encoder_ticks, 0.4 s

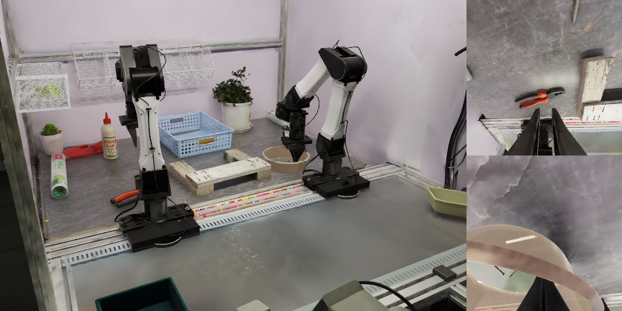R joints 5 80 35 -46 -1 18, 183 -285 15, -3 1 -100, -24 -97 0, 0. L joints -6 92 78 -75 0 -5, 281 274 147, -1 0 -100, -3 -100 0, 20. Camera -931 530 587, 83 -41 -38, -44 -90 0
2103,2962,2443,1525,2041,2254,0,1976,3095,2930,1193,2043,1988,20

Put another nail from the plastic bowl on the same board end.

2166,2877,2601,1300,2050,2291,0,1976,3095,2930,1193,2043,1988,20
